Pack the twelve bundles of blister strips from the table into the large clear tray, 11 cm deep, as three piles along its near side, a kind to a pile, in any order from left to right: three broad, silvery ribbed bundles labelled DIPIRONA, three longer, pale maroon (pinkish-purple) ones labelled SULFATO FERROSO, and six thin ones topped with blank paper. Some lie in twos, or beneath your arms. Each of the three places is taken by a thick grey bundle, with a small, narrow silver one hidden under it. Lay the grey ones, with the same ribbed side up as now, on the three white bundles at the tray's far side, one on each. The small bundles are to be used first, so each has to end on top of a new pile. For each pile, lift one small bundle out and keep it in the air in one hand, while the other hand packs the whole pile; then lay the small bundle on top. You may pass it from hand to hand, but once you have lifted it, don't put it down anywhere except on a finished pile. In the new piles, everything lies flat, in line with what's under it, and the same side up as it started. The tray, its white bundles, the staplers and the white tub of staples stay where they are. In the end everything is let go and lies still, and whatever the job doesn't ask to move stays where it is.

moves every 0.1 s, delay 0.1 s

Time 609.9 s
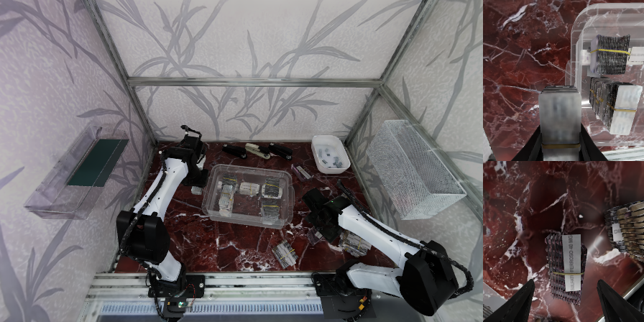C551 R582705328523596518561500421076 L457679365505597524599499485037

L487489503507500499490
L490489503507500499490
L491489503507500499490
L491489503506500499490
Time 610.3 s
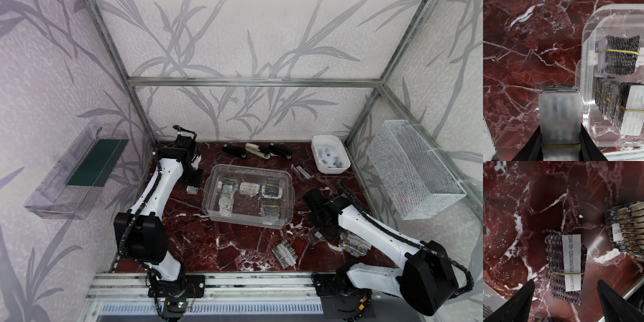C551 R582705328523596518561500421076 L453679365504597525599499485037

L491489504506499499490
L492489504506499500490
L495489503506500500490
L497489503506500500490
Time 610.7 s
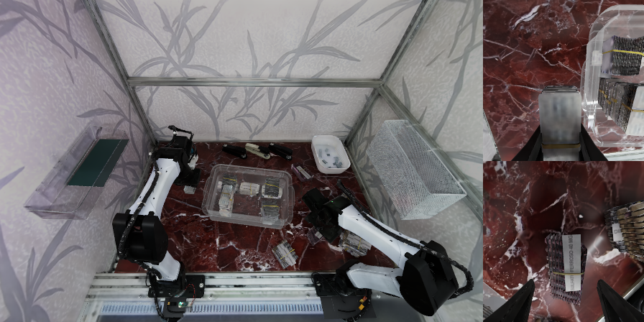C551 R582705328523596518561500421076 L450679366504597525599499486037

L498489503506500500490
L498489503506500500490
L499489503506500499490
L499489503506500499490
L499490503506500500490
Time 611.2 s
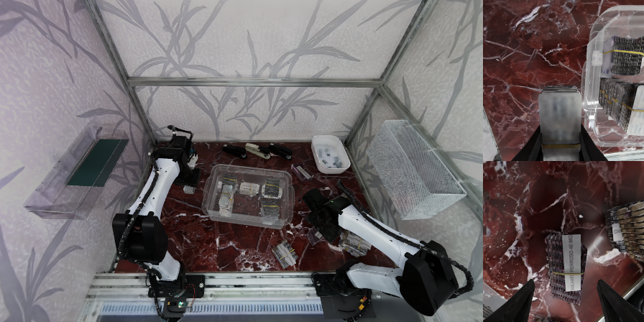C551 R582705328523596518561500421076 L450678366504597526599499486037

L500493502504500500490
L500498501
hold
L500502500
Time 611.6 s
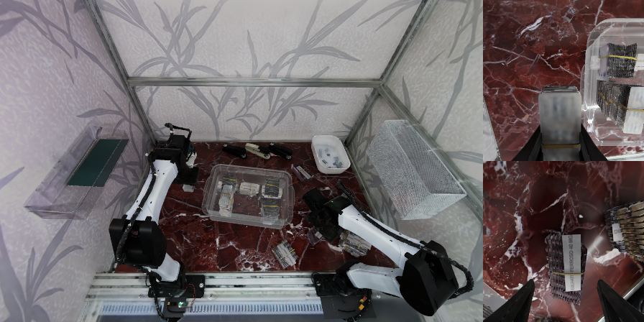C551 R582705328523596518561500421076 L450676366505595530599499486037

hold
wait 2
R499510503501499500500
R499517505502499501500
R499524506502498501500
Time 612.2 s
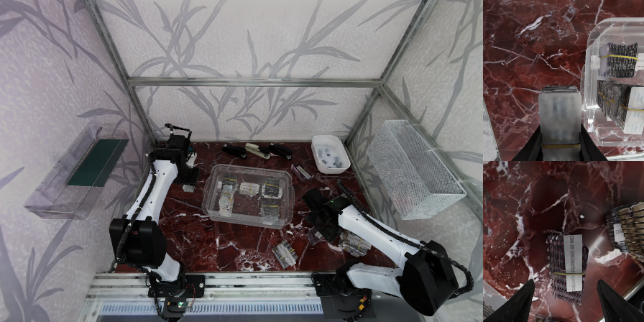C551 R582706329522596519562502421076 L450676366505595530599499486037

R501521502
R501519499
R501517498499499500500
R502518494497499499500
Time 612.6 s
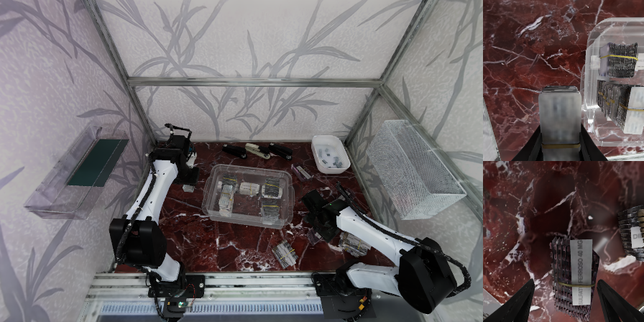C551 R582710331521595522562504422076 L450676366505595530599499486037

R503518494497500498500
R502517494497500499500
R502516493497500499500
R503516493497500499500
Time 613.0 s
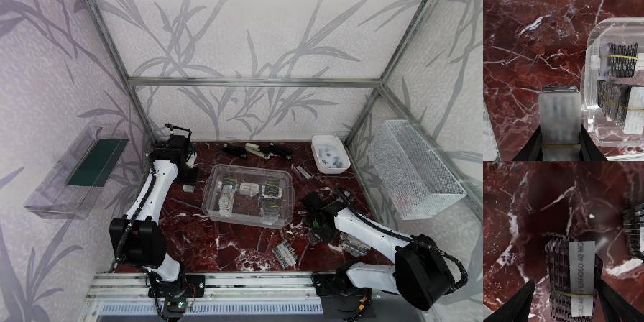C551 R582713330522595521562503422076 L450676366505595530599499486037

R503515493497500499500
R503512493497500499500
R502509494497500499500
R502508494497500499500
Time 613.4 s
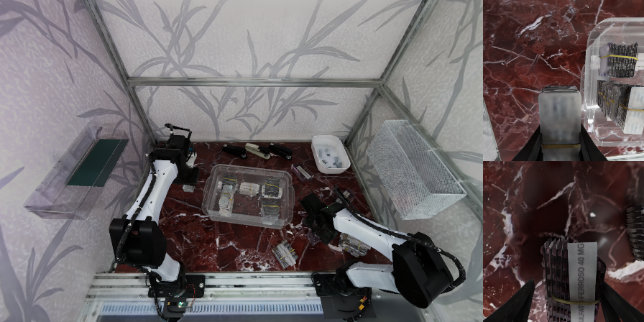C551 R582715330522595520562502422076 L450676366505595530599499486036

R502508493497500499500
R502507493
R502506494
R501504496
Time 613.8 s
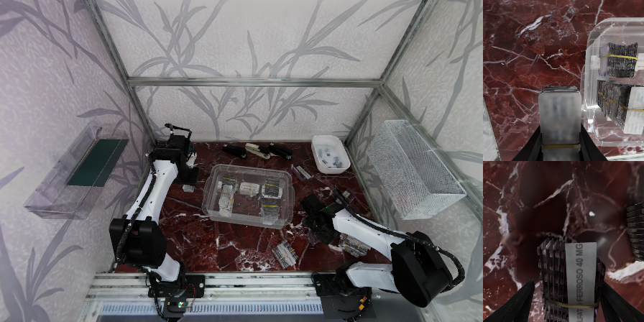C551 R582716329523595519562501422076 L450676366505595530599499486036

R500502498
R500501498
hold
hold
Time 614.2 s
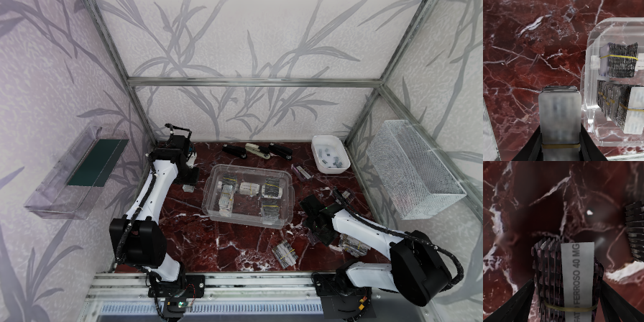C551 R583717328523596518562500422076 L450676366505595530599499486036

hold
hold
R499500500500500500460
R499500500500500500460
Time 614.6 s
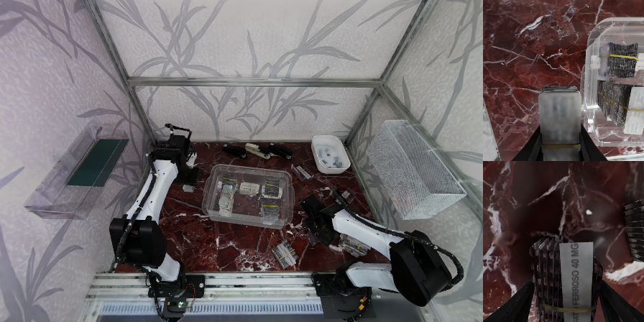C551 R583717328523596518562499422067 L450676366505595530599499486036

R499500500500500500460
R500500500500500500460
R500500501500500501460
R500500500500500500460
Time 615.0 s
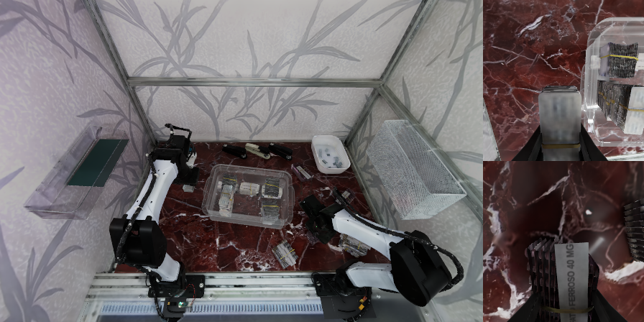C551 R583717328523596518562499422045 L450676366505595530599499486036

R500491498499500500490
R502482495498500499490
R501473499499500500490
R498466504502500501490
R497474504
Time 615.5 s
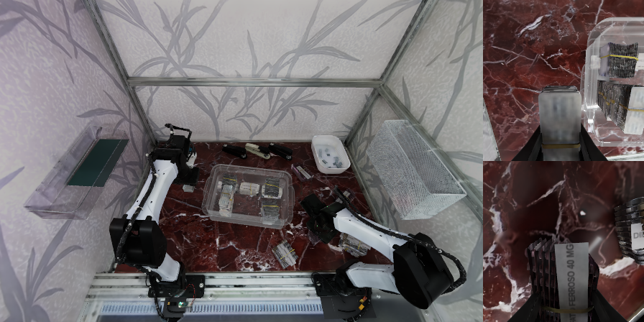C551 R583714328524596517562498422045 L450676366505595530599499486036

R499485501
R501493498
R501494499
R500494501
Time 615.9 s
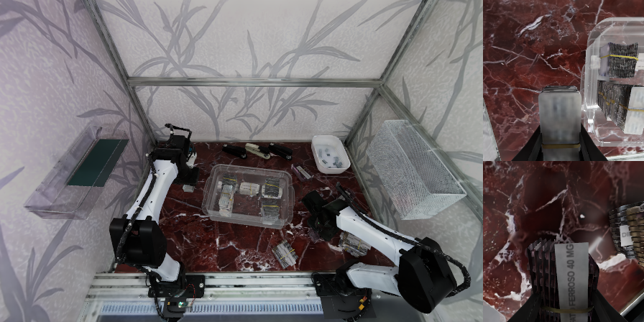C551 R583710328524596517562499422045 L450676366505595530599499486036

R499494502
R499494503
R499495503
R499497502
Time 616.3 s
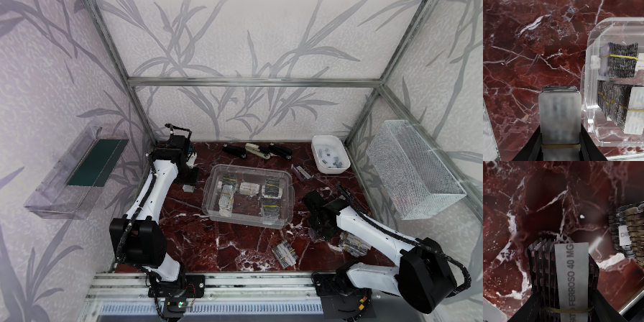C551 R583709328523596518562499422045 L450676366505595530599499486036

hold
hold
hold
hold
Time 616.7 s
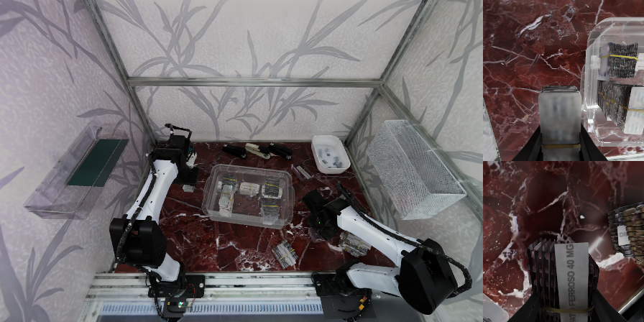C551 R583708328523596518562499422045 L450676366505595530599499486036

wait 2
R499484498498497500490
R497467497496495499490
R488449504496490500490
R480442508496486500490
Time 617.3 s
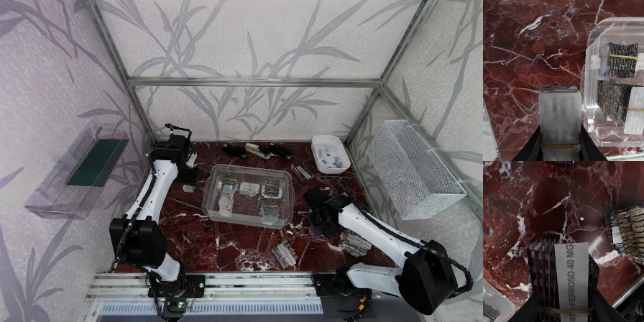C551 R582702330523596519563500423045 L450676366505595530599499486036

R471449511495483500490
R464460513494482498490
R462478511494483497490
R462489511495485498490
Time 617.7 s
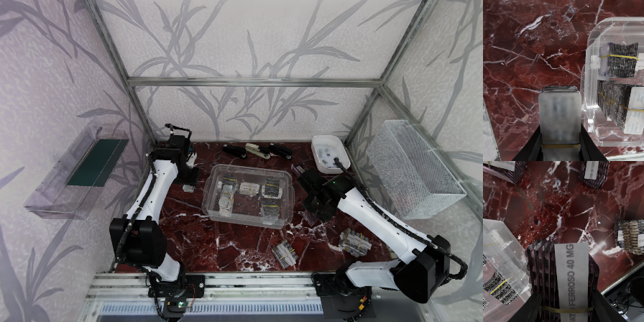C551 R570683338517595525575504433045 L450676366505595530599499486036

R464496511496487498490
R473499509497490498490
R470502510498490499490
R467504511499490499490
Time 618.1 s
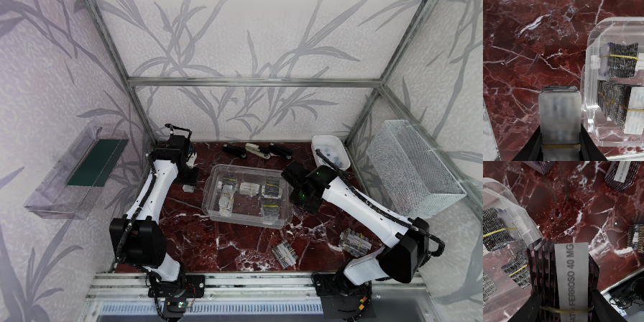C551 R559680342515596525582502443045 L450676366505595530599499486036

R460505515499488499490
R467506513499490499490
R467508513500491499490
R465509513501490500490
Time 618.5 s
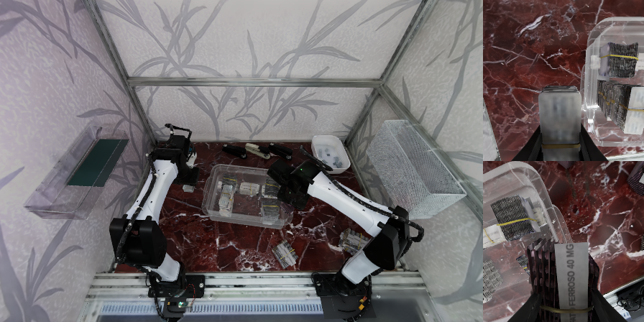C551 R548680346514596526587500451045 L450676366505595530599499486036

R457510515501489500490
R466509513501491500490
R465510514501491500490
R464511513501490500490
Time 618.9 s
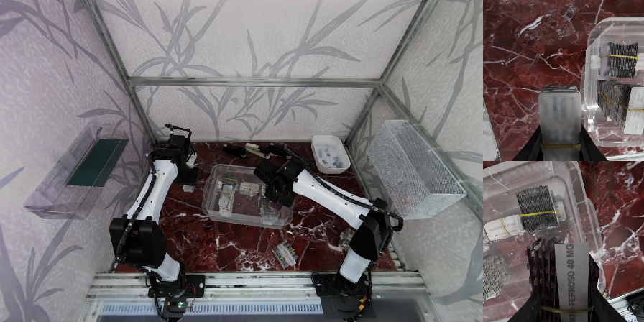C551 R537683349512596527591500459045 L450676366505595530599499486036

R457513514502489500490
R465513511501490500490
R466517510501491500490
R465519510501491501490
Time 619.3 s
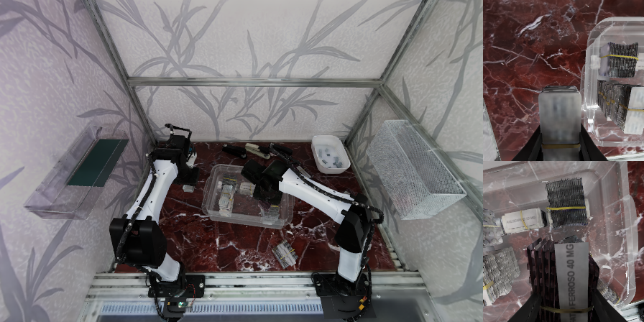C551 R526686352509595529595500467045 L450676366505595530599499486036

R459523512502490502490
R466521508501491501490
R469526506501491502490
R471531506501491502490
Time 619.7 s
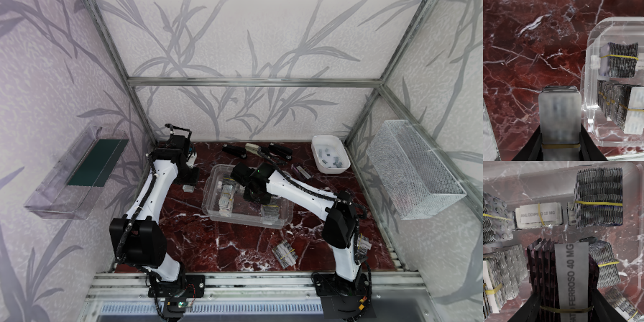C551 R517691355507595530597500475045 L450676366505595530599499486036

R469538505501491502490
R475534503500492501490
R482538500499494501490
R488536500499495501490
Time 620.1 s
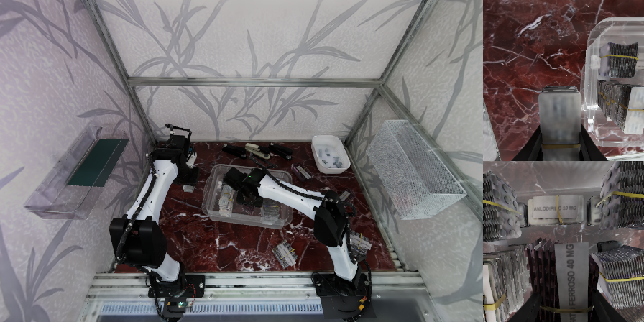C551 R510699356504595531598502481045 L450676366505595530599499486036

R490536500499496501490
R490535499499496500490
R491528499499496500490
R494525498498497500490
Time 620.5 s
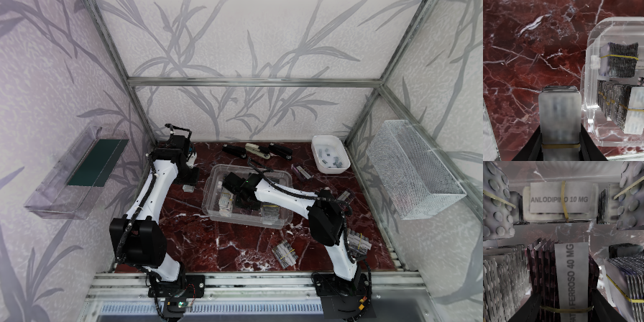C551 R508707356504595531599502483045 L450676366505595530599499486036

R497522498
R499522497
R500523496498498498490
R500523497498498498490
